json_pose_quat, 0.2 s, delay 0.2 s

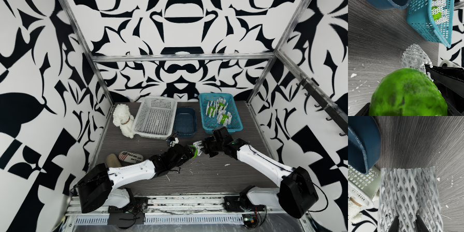R 269 -94 129, 35 55 -76, -80 -24 -54, 18. L 227 -23 148, 55 -62 -56, 14 -59 80, 69. Camera -127 63 907, 63 0 -78, -1 -100 0
{"right": {"position": [0.269, -0.094, 0.129], "rotation": [0.346, -0.789, 0.508, 0.002], "gripper": 0.018}, "left": {"position": [0.227, -0.023, 0.148], "rotation": [0.410, 0.861, 0.192, 0.229], "gripper": 0.069}}

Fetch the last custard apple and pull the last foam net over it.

{"right": {"position": [0.266, -0.091, 0.132], "rotation": [0.351, -0.790, 0.503, 0.011], "gripper": 0.013}, "left": {"position": [0.229, -0.023, 0.151], "rotation": [0.456, 0.789, 0.391, 0.130], "gripper": 0.059}}
